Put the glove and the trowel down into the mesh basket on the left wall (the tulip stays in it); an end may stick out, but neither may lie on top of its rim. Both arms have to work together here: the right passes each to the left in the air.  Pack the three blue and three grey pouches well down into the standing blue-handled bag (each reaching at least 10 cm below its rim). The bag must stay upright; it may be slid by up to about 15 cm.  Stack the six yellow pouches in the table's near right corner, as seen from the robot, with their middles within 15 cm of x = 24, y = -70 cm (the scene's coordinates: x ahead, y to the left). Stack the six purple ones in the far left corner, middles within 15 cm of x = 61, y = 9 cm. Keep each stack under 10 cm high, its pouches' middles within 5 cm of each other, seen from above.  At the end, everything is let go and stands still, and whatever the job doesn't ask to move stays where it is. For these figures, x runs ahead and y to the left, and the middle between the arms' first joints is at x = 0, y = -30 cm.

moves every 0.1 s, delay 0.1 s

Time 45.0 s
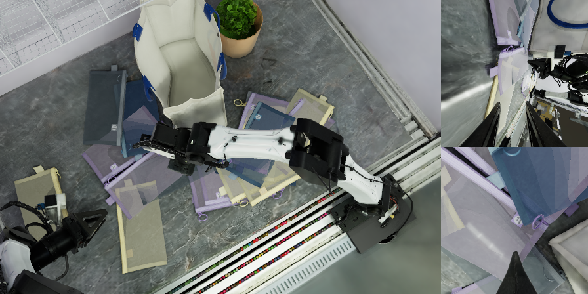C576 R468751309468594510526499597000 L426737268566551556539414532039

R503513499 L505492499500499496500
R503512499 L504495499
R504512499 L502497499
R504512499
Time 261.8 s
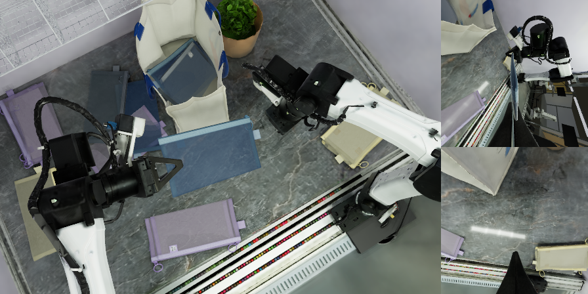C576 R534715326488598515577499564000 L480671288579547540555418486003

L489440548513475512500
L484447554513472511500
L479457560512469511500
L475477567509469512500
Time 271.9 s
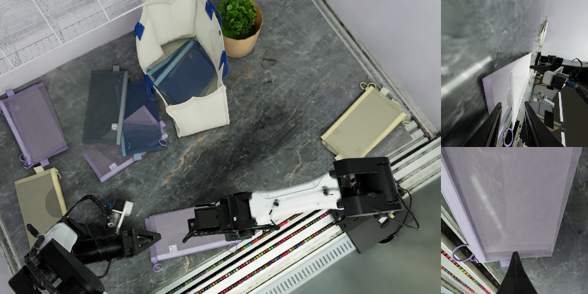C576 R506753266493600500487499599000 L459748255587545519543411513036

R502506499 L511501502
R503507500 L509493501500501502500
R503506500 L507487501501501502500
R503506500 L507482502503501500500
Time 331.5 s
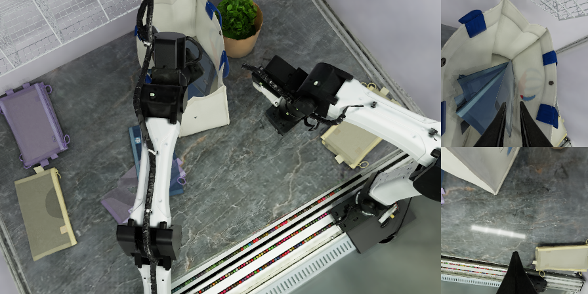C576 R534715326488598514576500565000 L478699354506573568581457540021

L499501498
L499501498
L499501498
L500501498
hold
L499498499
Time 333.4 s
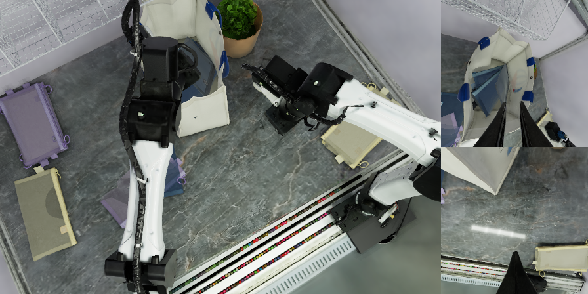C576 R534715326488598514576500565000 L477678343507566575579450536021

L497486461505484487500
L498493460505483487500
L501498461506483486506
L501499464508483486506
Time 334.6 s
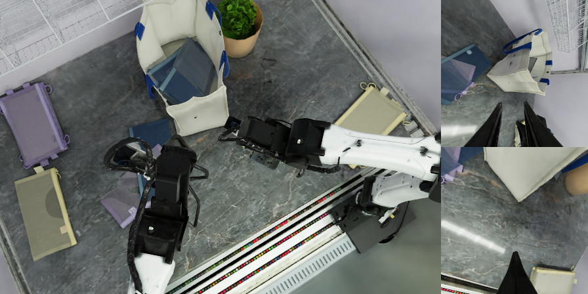C576 R520725313480591536542474587000 L474697303492560580537427558035

R415498509522478501500 L492534478517480482500
R416496508522478501500 L492534478518479481500
R417498506522479500500 L491536474519479480500
R418501505522479499500 L490537472520479479500
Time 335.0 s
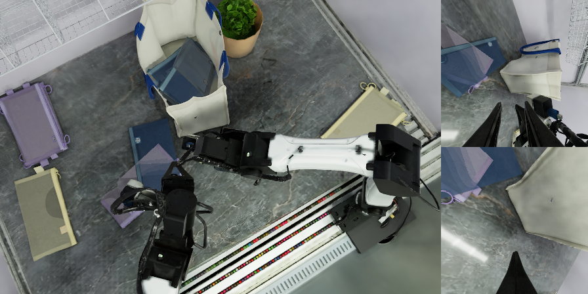C576 R496731314476586546518458589000 L472715291486555582516419557036

R417501504522478499500 L490548463514482481500
R416501503522477499500 L491558456508485484500
R416501507522475500500 L494536471506489488500
R415501510521474501500 L496510489507492492500
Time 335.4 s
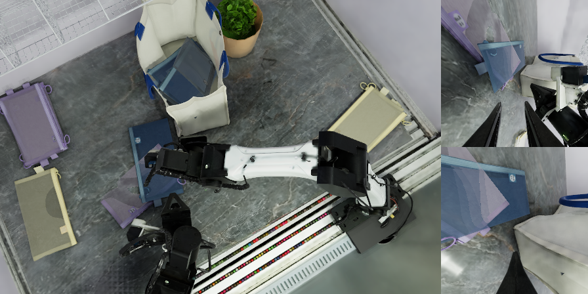C576 R472737314468578553496443582000 L469736276481554582498416555036

R425505525519473500500 L498488506509494494500
R434508538518472500500 L500488507508496496500
R455513541514478500500 L500492504505497497500
R470516540510485501500 L500495502503498498500
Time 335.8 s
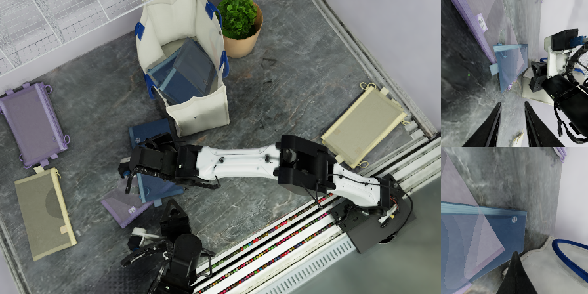C576 R452744320457572555474432568000 L469737275479551584492414550036

R480513522506491502500 L499498501
R482509507504495504500
R483504496502496506500
R484502494501497507500
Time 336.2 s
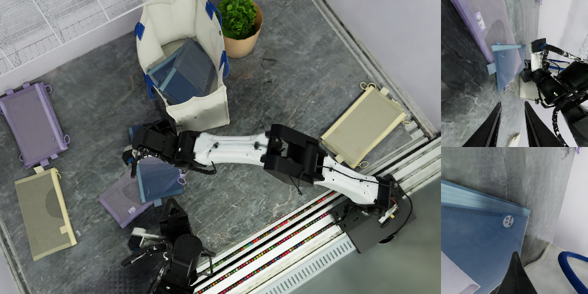C576 R450752330456570556467429563000 L469736275478549584490413548036

R490508493501498504500
R496514492501498502500
R498513492
R498512492
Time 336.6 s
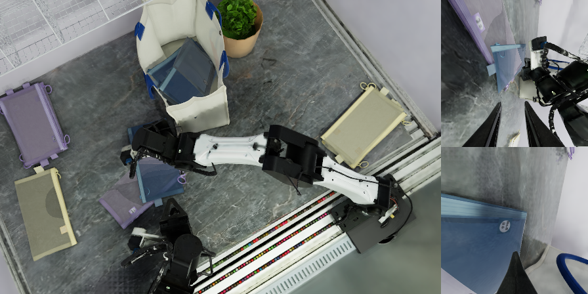C576 R448752330453568557470427562000 L469736275478549584490413548036

R500512492499497499500
R500512491498497498500
R500512491498497498500
R501512491498498498500
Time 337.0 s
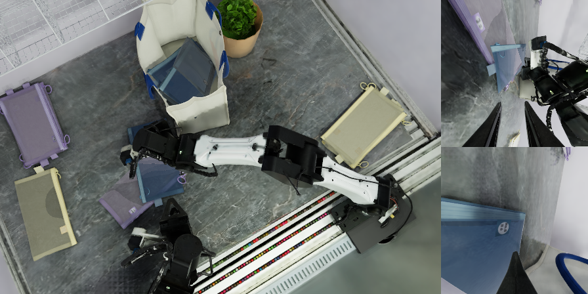C576 R448752331452566558471426561000 L469736275478549584490413548036

R501512492498498498500
R501512492498498498500
R501512492498498497500
R502511492498498497500
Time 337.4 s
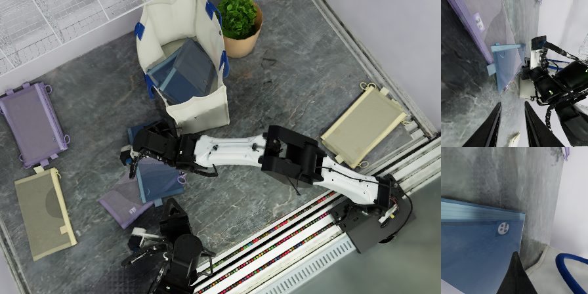C576 R448752330452566558472426561000 L469736275478549584490413548036

R502511493498498497500
R502511493498498497500
R502511494498498497500
R503511495498498497500
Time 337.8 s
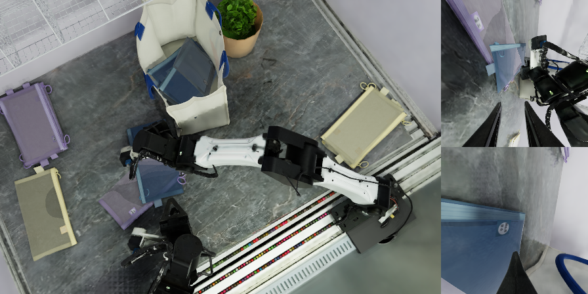C576 R448752330451566558472426561000 L469736275478549584490413548036

R503510496498499497500
R503510496498499497500
R502509497498499497500
R502509497498499498500
R502509497498499498500
R502509497498499498500
R502509497498499498500
R502509497498499498500
R502509497498499498500
R502509497498499498500
R502509497498499498500
R502509496498499498500
R502509497498499498500 L503498511505500498500
R502509497498499497500 L506496523510500496500
R502509497498499498500 L507501528510500496500
R502509497498499498500 L505503529510500496500
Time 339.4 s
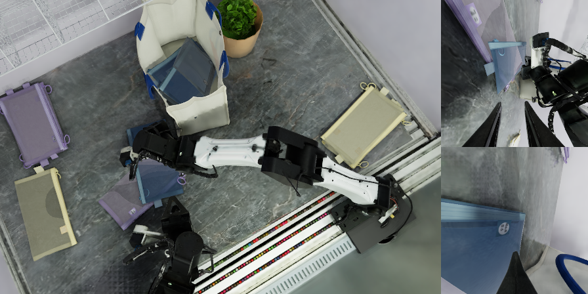C576 R447752330451566558471426560000 L470739277479550584490413549036

R502509497498499498500 L503499524511499496500
R502509497498499498500 L503498519512499496500
R502509497498499498500 L501511509506500498500
R502509497498499498500 L498525500500500500500
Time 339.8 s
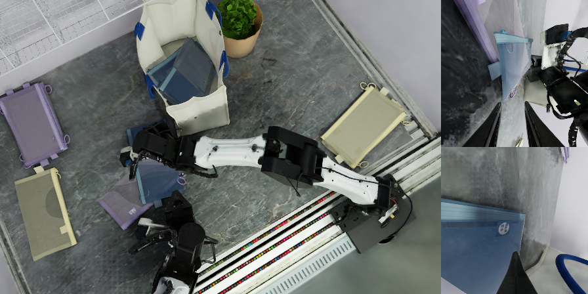C576 R447752330451566558471426560000 L470746282479549585490413548036

R502509497498499498500 L497519497
R502509497498499498500 L497508497
R502509497498499498500 L496509497
R502509497498499498500 L496509502496501501500
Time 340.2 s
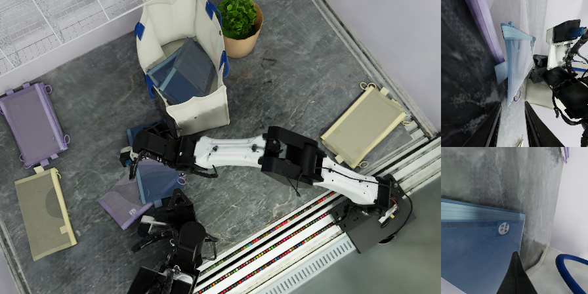C576 R447752330451566558471426560000 L471749283479547586489412546036

R502509497498499498500 L495510506496501501500
R502509497498499498500 L495510509496501501500
R502509497498499498500 L494512508495501501500
R502509497498499497500 L494513506494501501500
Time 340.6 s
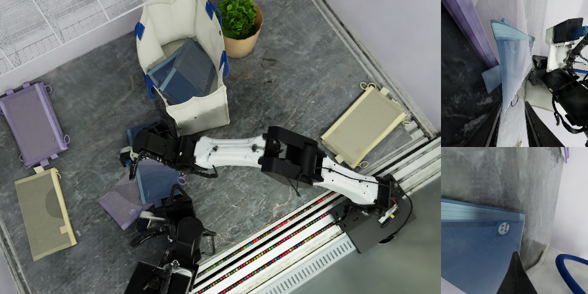C576 R447752330451566558471426560000 L470749287479546586489411545036

R502509497498499498500 L494511502493501501500
R502509497498499497500 L495508499492500502500
R503509497498499497500 L495497503496500501500
R503509497499499497500 L495486507500500501500
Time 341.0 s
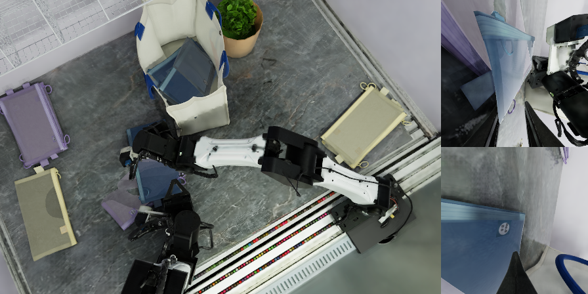C576 R447752330451566558472426560000 L469749289479548585490412547036

R503509497499499497500 L495473511510499502495
R503509497498499497500 L495461515520498502495
R504510497498499497500 L496468513519498503492
R504511497498499497500 L495479507516498503492
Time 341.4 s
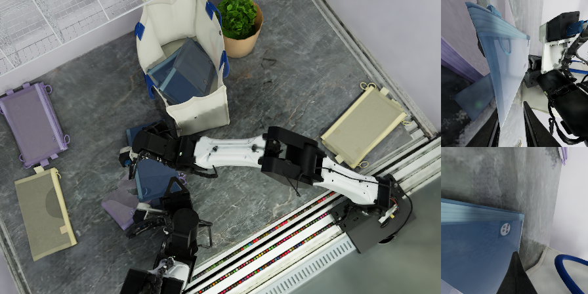C576 R447752330450565558472425560000 L468745291479544587492410544031

R505511497498499496500 L495488502510498502492
R505511497498499496500 L495490501508498501492
R505511497498499496500 L496488501507498500492
R505511497498499496500 L496488501507498500492
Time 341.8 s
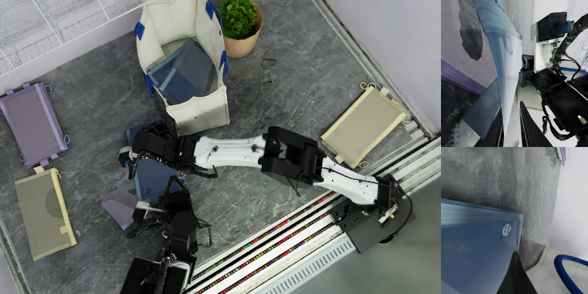C576 R447752329450565557472425560000 L468744292479539590494408539019

R505511497498499496500 L496487502507498500492
R506511497498500496500 L497486502507498500493
R506512497498500496500 L497486503507498500495
R506512498498500496500 L497485504508498499495
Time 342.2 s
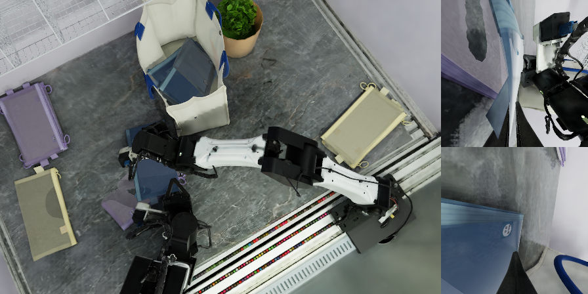C576 R446751329450565557472425560000 L468745291478539589494408539008

R507512499498500496500 L498486505507498499495
R507514499498500495500 L499489504505499499495
R508516498498500495500 L499493504
R508517498498500495500 L500497503
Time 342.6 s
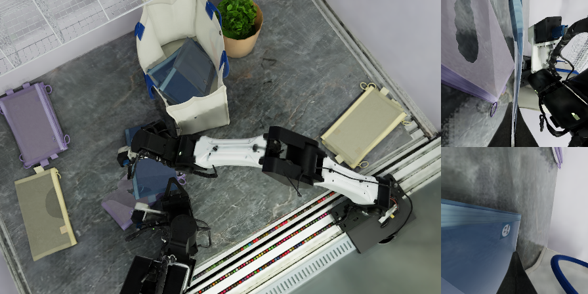C576 R446750329449564557472425560000 L467742292477534591493406534003

R509518498498501495500 L500498502
R509518498498501495500 L500498502
R503509499498501497500 L499494503502499500506
R498499501499501499500 L498491503
R505476496499502509500 L499476499509499502500
R512454492500504519500 L500462495515498504500
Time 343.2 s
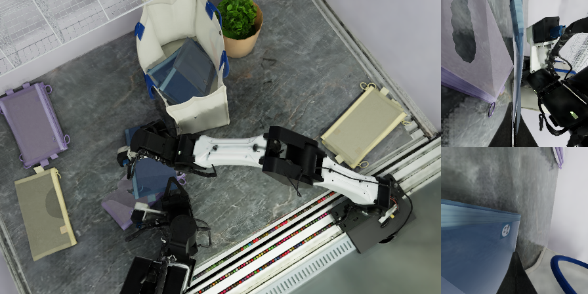C576 R446750329449565557472425560000 L467741292477533591494406533002

R531446481498509518500 L503459490517499504500
R542441474495513514500 L503456488518499502500
R553438469491520511500 L501461493516498500500
R562434469488527510500 L500464499515498498500
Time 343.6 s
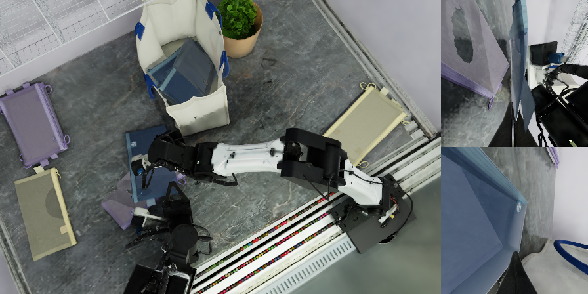C576 R458746320448566553477429566000 L467737288476528593500404529002

R570435479483533511500 L502471502513499497500
R577443490479536512500 L503478502510500497500
R579443509479540515500 L504497499
R580443519479540516500 L504504498
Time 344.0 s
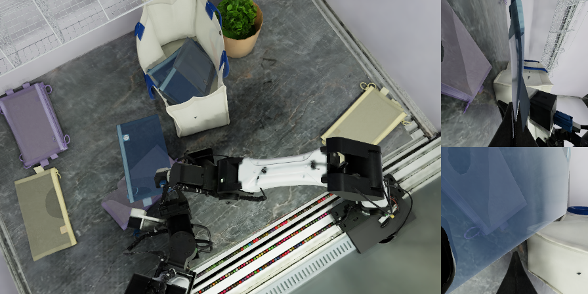C576 R481740305462580547490445583000 L467727289474515595497401514002

R577442524481540517500 L505508498497503501500
R576443525483540517500 L505509497496503501500
R576445520483539516500 L504509497496503501500
R578449515483538514500 L503509498496502501500
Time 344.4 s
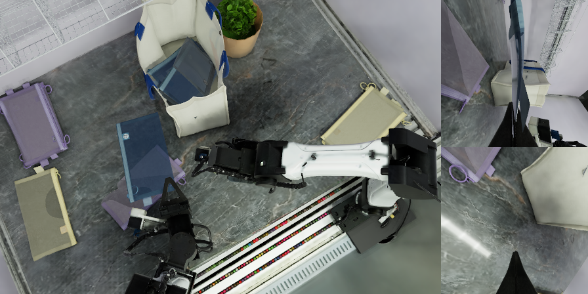C576 R510733307478590537521468592000 L467726289474513596497401513002

R573450515481539511500 L502509497496501501500
R569451516480539508500 L501508498497501501500
R536453544484539507500 L500507498
R506453569489537507500 L500505499
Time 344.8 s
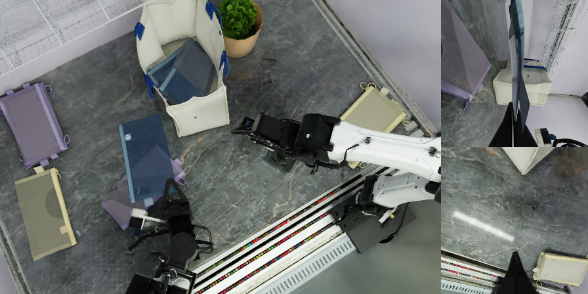C576 R535726309490598517555491583000 L468727289475515596497401515002

R487459562499525509500 L499504500
R489470541505513508500 L499502500
R499473517509505507500
R498470517511504508500
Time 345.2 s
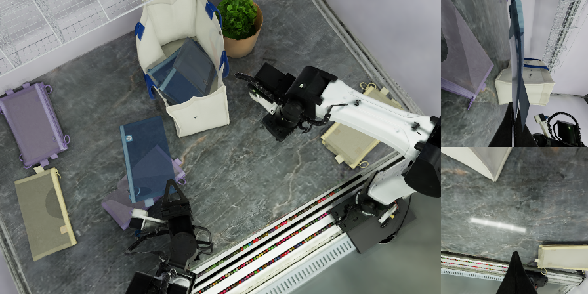C576 R535722321495600504574501567000 L468729288475517595498401517002

R496470522514504509500
R495470524515504509500
R495471523514504508500 L499498500
R496475519512503507500 L500498500
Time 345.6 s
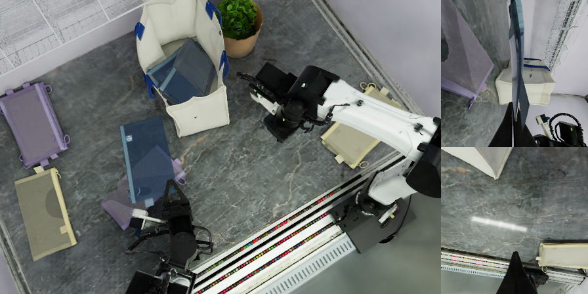C576 R534720321493600505575502567000 L468729288475517595498401517002

R499485514509502504500
R502496509505502501500
R501502504
R501503501
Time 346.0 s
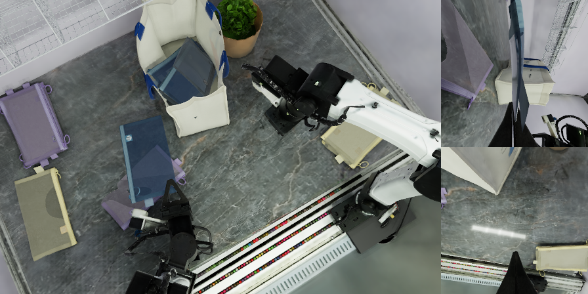C576 R533714325487598515576500565000 L468728288475516596498401516002

R501504499
R501504498
R501504498
R501503498
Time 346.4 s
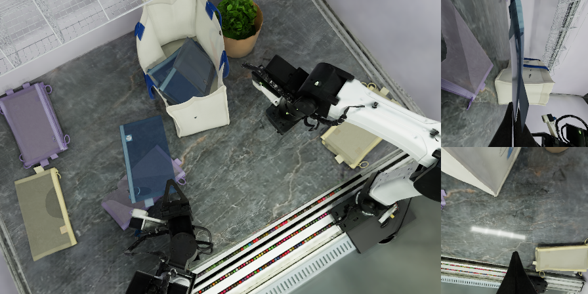C576 R533714326487598516576500565000 L468728288475516596498401516002

R501503498
R500502498
R500502499
hold
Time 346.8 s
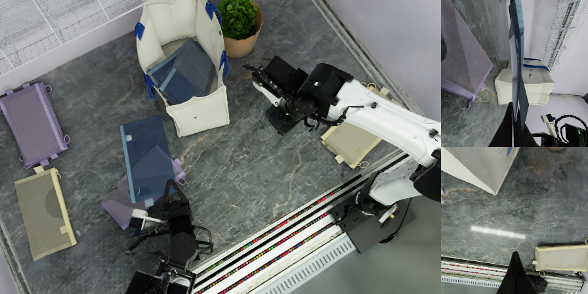C576 R534715326488598515576499565000 L468728288475516596498401516002

hold
L492497497494499511500
L484493494487498521500
L479478495488498526500
L476471496489497527500
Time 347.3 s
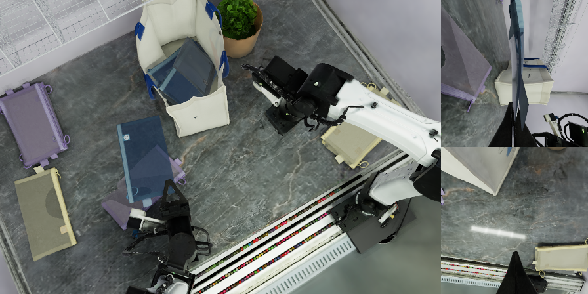C576 R534715326488598515576499565000 L466725288474516595507402518002

L478471501488497527500
L481468505487498527500
L484461509487499527500
L487457511486500526500
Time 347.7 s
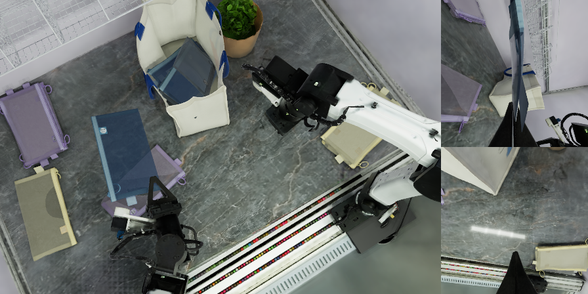C576 R534715326488598515576499565000 L459711288467512593529407522002

L491453514485502526500
L494451515484504525500
L498450516483506524500
L502450515483508523500
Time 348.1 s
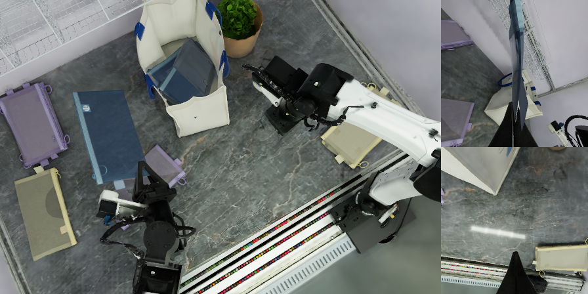C576 R534715326488598515576499565000 L456692293465511593549418529002

L508453516482511522500
L511458516481512521500
L517467519478515519500
L521474519477517517500
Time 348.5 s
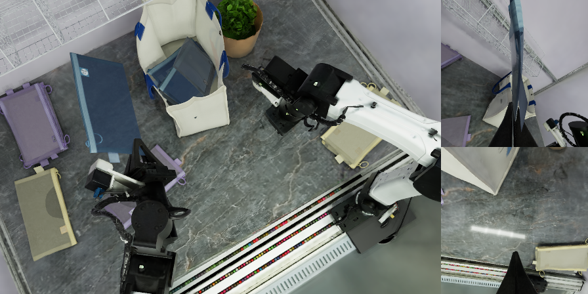C576 R534715326488598515576499565000 L459673300471515595567433531002

L526481519477518516500
L529486518477519514500
L531493518477520513500
L533496517477520512500
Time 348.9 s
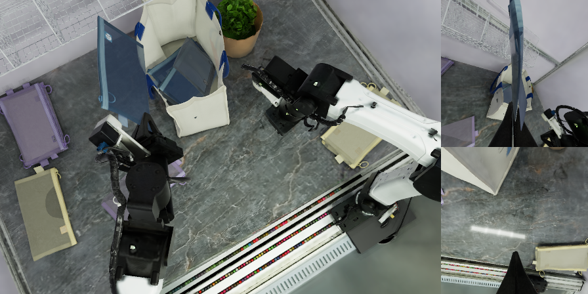C576 R534715326488598515576499565000 L465663309483529594581449530002

L534501515478520511500
L532504514478520511500
L530507514478520510500
L529509515479520510500
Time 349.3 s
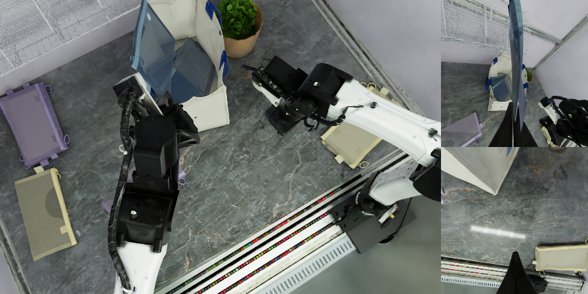C576 R534715326488598515576499565000 L475660318498546589590463521002

L528518515480519508500
L526528515480518506500
L519542513480514504500
L513549512481511502500
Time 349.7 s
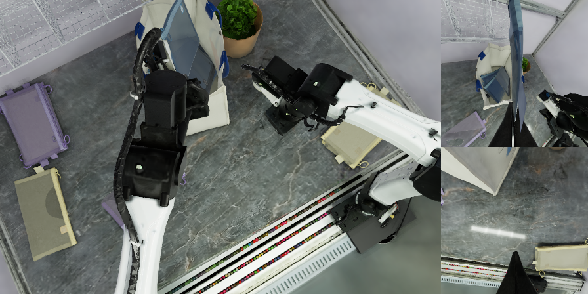C576 R534715326488598515576499565000 L483665328509560580595472511002

L505553513482508502500
L500549517485506502500
L493544524489504502500
L488541528491502502500
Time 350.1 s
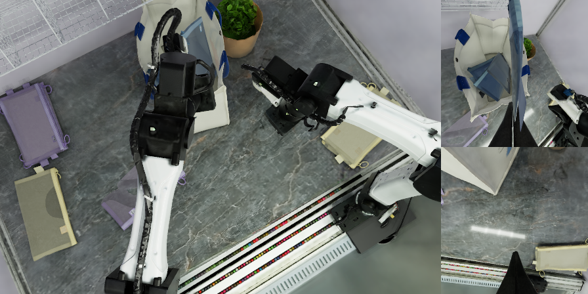C576 R534715326488598515576499565000 L486683334514574566597476507002

L487540531493501501500
L489540532494501501500
L492526519496501500500
L495512507
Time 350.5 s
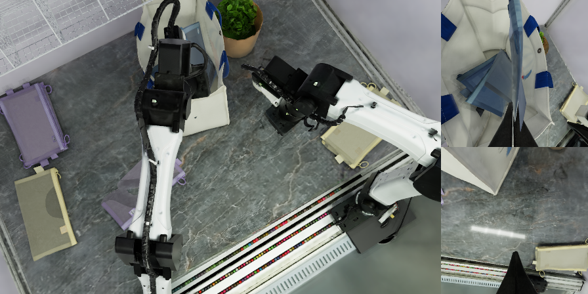C576 R534715326488598515576499565000 L483698346513579560597478507002

L496498498499500500521
L496493497500500500520
L495493497500499500513
L495493497
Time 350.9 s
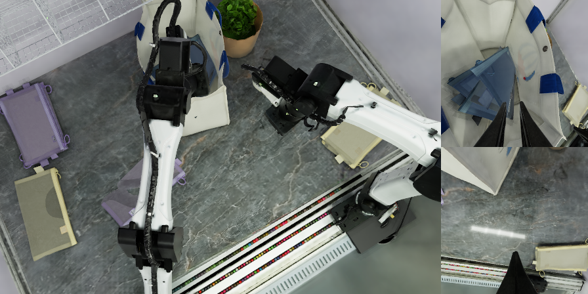C576 R534715326488598515576499565000 L483701347514580559597478506021

L495494497
L497495498
L498497498
L500497499
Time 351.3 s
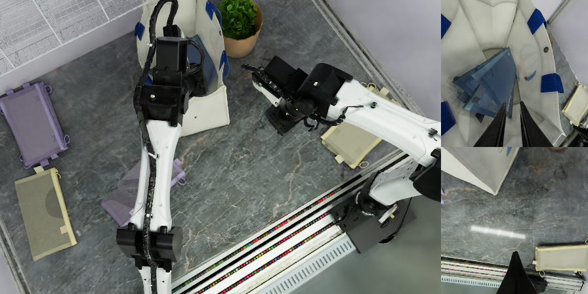C576 R534715326488598515576499565000 L482699346514580559597478507022

hold
hold
hold
hold
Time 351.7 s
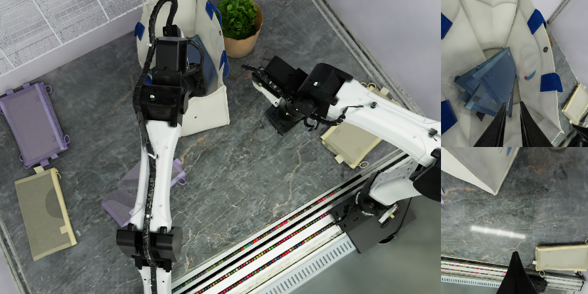C576 R534715326488598515576499565000 L482699346514580559597478507022

L499485498503499500500
L499471496507499499500
L500455490510498499500
L501441485513496498500
R492503482505496505500 L502436475513497496500
R484507464511493511500 L503439469512498494500
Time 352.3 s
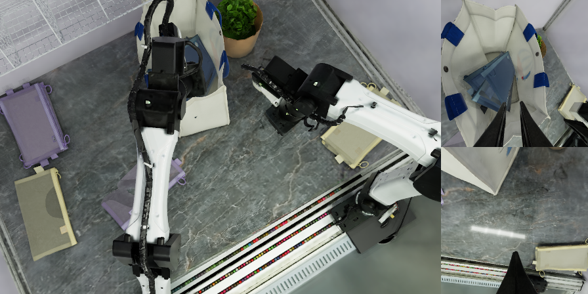C576 R534715326488598515576499565000 L481689343514576564597477507022

R470514450511486511500 L490460458504500489500
R457512452510483511500 L479477453498503485500
R441513470509483507500 L467495450494504482505
R436520479507484502500 L461505449493503482505
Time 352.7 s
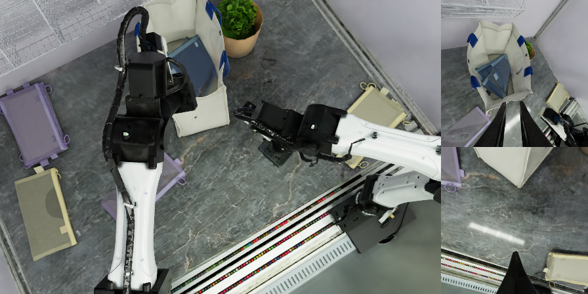C576 R526721308479596518562500578000 L476676330520572567594468507023

R432524487506484499500 L466518448492505482506
R427520491506484500500 L472523451493507482500
R425516494505482502500 L473530454494508482500
R426517496504481502500 L473535457495508482500
